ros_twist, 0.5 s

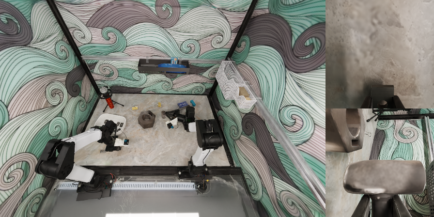R 384 -179 155, 55 82 -19, 15 12 98, 20. L 205 197 34, -5 -21 -98, -100 8 3, 22. Camera -146 -61 882, 62 -10 -77, -12 -99 3

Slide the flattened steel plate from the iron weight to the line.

right_twist: {linear: {x: 0.000, y: 0.000, z: 0.000}, angular: {x: 0.00, y: 0.00, z: 0.00}}
right_gripper: {position: 0.000}
left_twist: {linear: {x: -0.004, y: 0.006, z: -0.030}, angular: {x: 0.00, y: 0.01, z: -0.03}}
left_gripper: {position: 0.011}
